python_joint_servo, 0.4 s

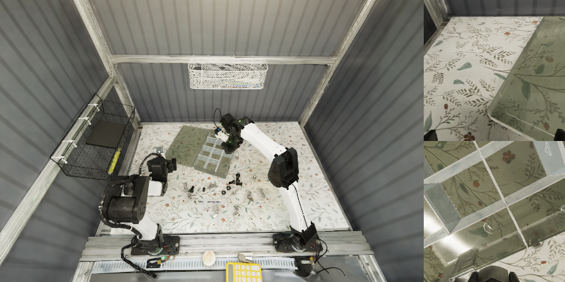R joints 32 134 130 -73 -2 -10, 423 -31 119, 16 14 -98, 68 -74 0, 23. L joints -2 93 25 43 -13 0, 399 327 81, 89 19 -42, 16 -98 -9, 94. Camera -129 71 877, 63 -1 -77, -2 -100 0
right.servo_j([0.562, 2.343, 2.267, -1.279, -0.026, -0.175])
right.gripper.move(0.023)
left.servo_j([-0.039, 1.622, 0.436, 0.756, -0.224, -0.005])
left.gripper.move(0.094)

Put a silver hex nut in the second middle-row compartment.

right.servo_j([0.618, 2.454, 2.483, -1.250, 0.001, -0.362])
right.gripper.move(0.000)
